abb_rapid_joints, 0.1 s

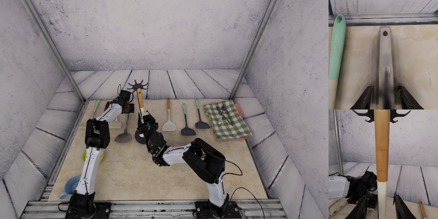R joints 53 111 56 71 33 -10, 376 49 270, 91 30 27, 31 -95 1, 35. L joints -12 152 132 -36 -7 -9, 635 199 19, 59 1 -81, 0 -100 -1, 40. Camera -148 -54 891, 67 0 -74, -1 -100 0
T_ROB_R: MoveAbsJ [53.5,110.7,56.0,71.4,33.3,-9.7], vmax, fine, tool0;
T_ROB_R: g_MoveTo 34.9;
T_ROB_L: MoveAbsJ [-11.5,151.9,132.0,-36.1,-6.9,-9.0], vmax, fine, tool0;
T_ROB_L: g_MoveTo 39.9;

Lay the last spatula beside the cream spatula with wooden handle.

T_ROB_R: MoveAbsJ [52.1,111.6,58.0,69.9,31.9,-9.5], vmax, fine, tool0;
T_ROB_R: g_MoveTo 35.4;
T_ROB_L: g_MoveTo 40.6;
